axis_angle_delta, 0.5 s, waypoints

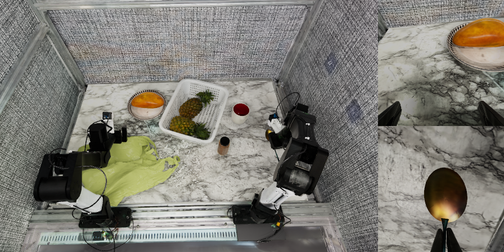R 268 -409 97, 14 10 -98, 16 -98 -7, 6. L 386 310 96, 88 0 -47, -3 -100 -6, 93. Camera -183 -37 961, 55 0 -84, -2 -100 -1

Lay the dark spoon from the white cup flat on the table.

right position: -6.6 -4.1 -5.2; rotation: -0.35 0.62 -0.70 13.2; gripper: 0.0
